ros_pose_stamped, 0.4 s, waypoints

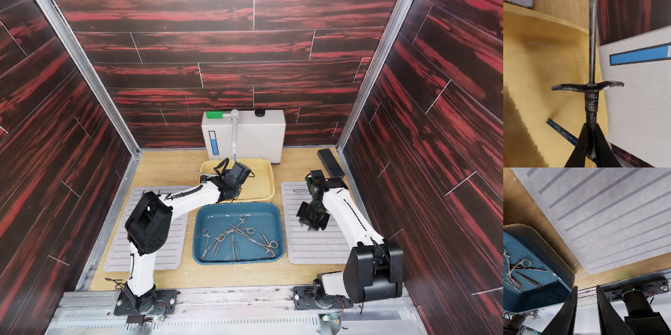R 211 -264 132, -4 12 -99, -51 -86 -9, 24. L 448 33 137, 79 15 -59, 61 -16 78, 10. Camera -125 -57 894, 63 -1 -77, -3 -100 0
right_pose: {position: {x: 0.2110, y: -0.2644, z: 0.1323}, orientation: {x: -0.963, y: 0.260, z: 0.035, w: 0.055}}
right_gripper: {position: 0.0239}
left_pose: {position: {x: 0.4485, y: 0.0334, z: 0.1371}, orientation: {x: 0.657, y: 0.602, z: 0.387, w: 0.238}}
left_gripper: {position: 0.0099}

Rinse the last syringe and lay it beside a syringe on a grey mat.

right_pose: {position: {x: 0.2119, y: -0.2638, z: 0.1333}, orientation: {x: -0.963, y: 0.262, z: 0.031, w: 0.057}}
right_gripper: {position: 0.0224}
left_pose: {position: {x: 0.4404, y: 0.0570, z: 0.1349}, orientation: {x: 0.662, y: 0.601, z: 0.381, w: 0.234}}
left_gripper: {position: 0.0000}
